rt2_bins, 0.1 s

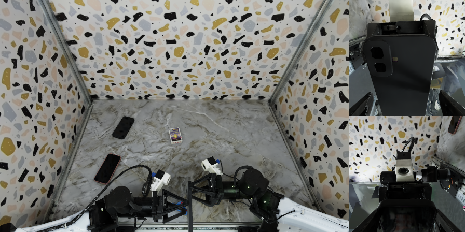R 90 -8 254, 0 100 -1, -1 -1 -100, 74. L 37 28 258, -1 -100 1, -1 1 100, 86. Camera -138 62 889, 65 -1 -76, 0 -100 1

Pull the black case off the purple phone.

0 128 128 128 128 128 128 119 128 128 128 128 128 128 15
